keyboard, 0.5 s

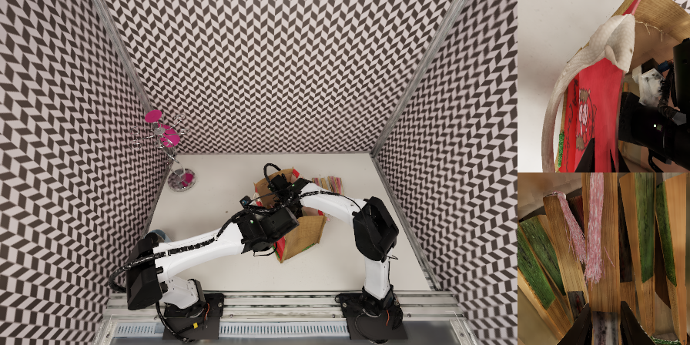R 97 803 414, -8 99 11, 99 6 13, 25. L 25 679 350, 10 71 70, 74 -52 42, 12. Camera 872, -1 77 64, 100 1 0

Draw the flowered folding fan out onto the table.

R> a1 r1 x25 L> x12
